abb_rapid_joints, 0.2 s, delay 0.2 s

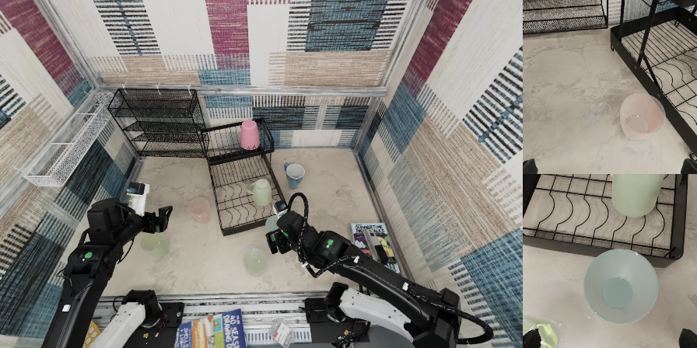R joints 50 53 46 -42 16 18, 210 -131 174, 61 30 -73, 43 -90 -2, 93. L joints -1 41 49 -39 10 5, 264 272 253, 83 -18 -52, -21 -98 1, 93. Camera -116 -62 882, 63 -1 -78, -3 -100 -1
T_ROB_R: MoveAbsJ [50.2,53.3,46.1,-41.8,16.2,18.4], vmax, fine, tool0;
T_ROB_R: g_MoveTo 92.6;
T_ROB_L: MoveAbsJ [-0.9,41.2,49.0,-38.8,9.5,5.1], vmax, fine, tool0;
T_ROB_L: g_MoveTo 92.5;

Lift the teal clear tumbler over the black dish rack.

T_ROB_R: MoveAbsJ [45.8,53.2,36.4,-29.2,13.1,12.7], vmax, fine, tool0;
T_ROB_R: g_MoveTo 93.0;
T_ROB_L: MoveAbsJ [-8.3,39.3,48.7,-38.2,7.7,-11.0], vmax, fine, tool0;
T_ROB_L: g_MoveTo 93.0;
